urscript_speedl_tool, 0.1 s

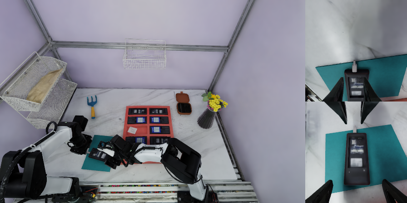R -212 811 291, -67 72 16, 24 1 97, 81. L -351 809 319, -1 100 -1, 24 1 97, 32. Camera 862, 3 76 65, 100 -3 0

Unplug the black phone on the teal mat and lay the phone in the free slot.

speedl(in_tool([-0.010, -0.003, 0.041, 0.00, 0.00, 0.00]), a=5) # right
rq_move(40) # right
speedl(in_tool([-0.006, -0.001, 0.018, 0.00, 0.21, 0.04]), a=5) # left
rq_move(169) # left
